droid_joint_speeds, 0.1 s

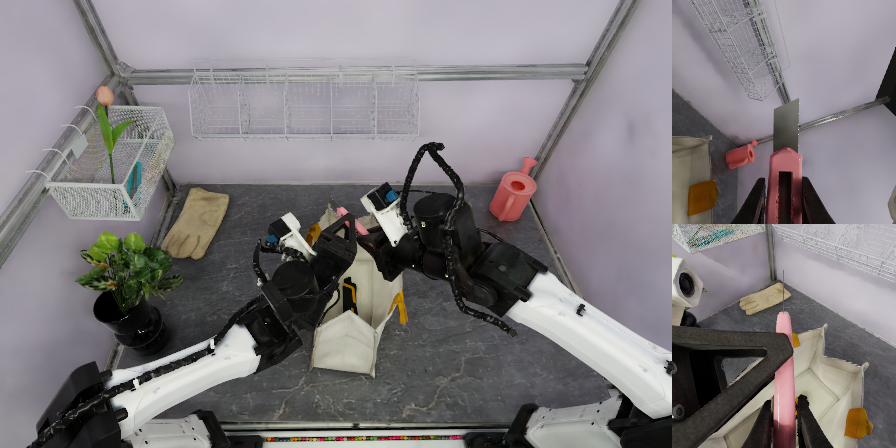R joints 47 78 81 -31 -1 1, 287 0 334, 60 65 -46, 72 -69 -3, 17. L joints -53 71 47 32 -29 -67, 309 34 348, 91 -40 11, -22 -26 94, 25. Camera -115 59 866, 63 -1 -77, -1 -100 0

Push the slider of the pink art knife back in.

[-0.04, 0.01, 0.03, -0.03, -0.07, -0.04, 0.82, 0.00, 0.05, -0.01, 0.08, 0.01, -0.02, 1.00]
